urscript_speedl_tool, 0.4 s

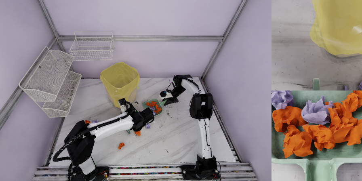R 227 845 578, -57 80 -19, -32 -1 95, 24. L -66 720 418, -44 56 70, 85 2 52, 8. Camera 893, 1 77 63, 100 -1 0

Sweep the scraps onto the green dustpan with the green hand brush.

speedl(in_tool([0.000, 0.001, 0.001, 0.00, 0.00, 0.00]), a=5) # right
rq_move(255) # right
speedl(in_tool([-0.011, -0.028, -0.032, 0.00, -0.12, 0.07]), a=5) # left
rq_move(255) # left
